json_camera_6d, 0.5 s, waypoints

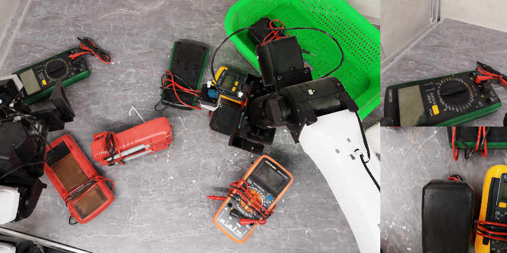R 102 -18 665, -30 7 95, 27 -95 16, 88. L -327 -75 710, -13 -84 53, 98 -18 -4, 88. Camera 750, 0 -29 -96
{"right": {"position": [0.102, -0.018, 0.665], "rotation": [-0.914, -0.308, -0.264, 0.275, -0.949, 0.155], "gripper": 0.088}, "left": {"position": [-0.327, -0.075, 0.710], "rotation": [-0.129, -0.512, -0.849, 0.982, -0.182, -0.040], "gripper": 0.088}}

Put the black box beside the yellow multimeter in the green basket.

{"right": {"position": [0.089, -0.015, 0.727], "rotation": [-0.942, -0.328, -0.077, 0.314, -0.938, 0.150], "gripper": 0.088}, "left": {"position": [-0.327, -0.076, 0.710], "rotation": [-0.129, -0.512, -0.849, 0.982, -0.182, -0.040], "gripper": 0.088}}
